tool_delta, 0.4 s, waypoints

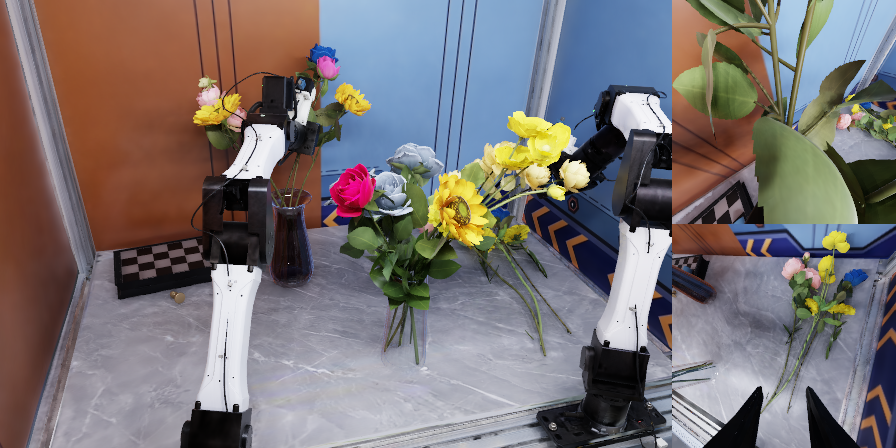R 444 477 1020, -42 83 36, 85 23 48, 45. L -65 399 1136, 26 36 89, 94 11 -32, 3. Camera 721, 0 48 88, 100 0 0

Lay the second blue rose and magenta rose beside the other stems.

R532402440498520475501 L581491430509527497497
